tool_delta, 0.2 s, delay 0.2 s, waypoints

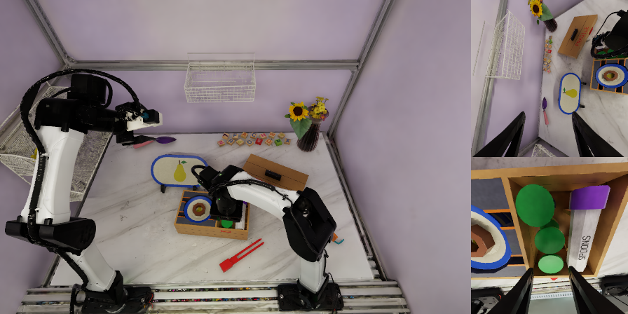R -26 774 354, -1 100 1, 99 1 -11, 51. L -248 483 506, 53 67 52, 6 58 -81, 64. Camera 881, 0 77 63, 100 0 0

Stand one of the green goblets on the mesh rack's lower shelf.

R500497508500500500501 L499500501501500499501
